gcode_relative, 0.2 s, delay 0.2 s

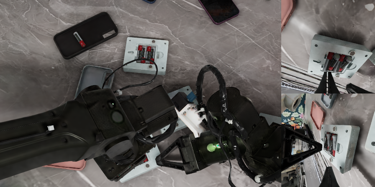R 122 -9 54, -14 85 -50, 28 -45 -85, 0. L 121 56 54, -7 -9 -99, 62 -78 3, 5. Camera 11 13 723, 35 3 -94, 1 -100 -3

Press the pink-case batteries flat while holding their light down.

T1 G91 G1 X0.0 Y-0.2 Z-0.5
T2 G91 G1 X0.3 Y-0.1 Z-0.3 A0.0 B0.0 C0.0 S3.4
